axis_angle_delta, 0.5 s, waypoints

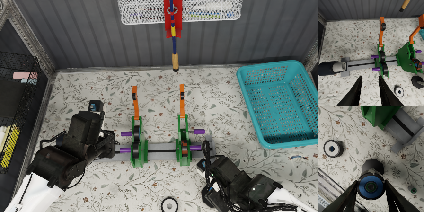R 181 -128 85, 23 25 -94, 69 -72 -2, 57. L 303 199 248, 63 -9 -77, -11 -99 3, 33. Camera -16 -7 924, 53 7 -85, 2 -100 -7

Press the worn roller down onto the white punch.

right position: 0.3 -0.1 -0.3; rotation: -0.77 -0.54 0.32 1.0; gripper: 5.4
left position: 0.0 -0.1 -0.6; rotation: 0.05 0.96 -0.29 1.0; gripper: 3.4
